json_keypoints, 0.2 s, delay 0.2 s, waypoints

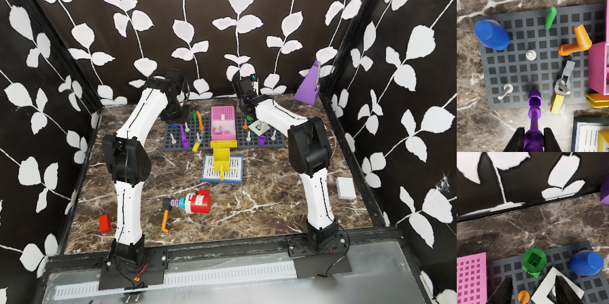R 558 -149 147, 74 -20 -64, -27 -96 0, 39. L 474 147 154, 27 -5 -96, -13 -99 1, 17. Camera -160 3 880, 55 -4 -84, -9 -100 -1
{"right": {"points": [469.1, -124.8, 223.4, 565.9, -120.6, 146.6, 550.0, -177.9, 146.4]}, "left": {"points": [442.4, 152.4, 269.6, 471.9, 128.6, 154.3, 476.8, 165.0, 153.9]}}

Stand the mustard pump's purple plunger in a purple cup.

{"right": {"points": [464.0, -126.5, 232.0, 561.7, -121.0, 156.5, 546.4, -178.0, 155.7]}, "left": {"points": [442.3, 151.9, 269.6, 473.0, 136.3, 154.2, 475.7, 156.2, 154.0]}}
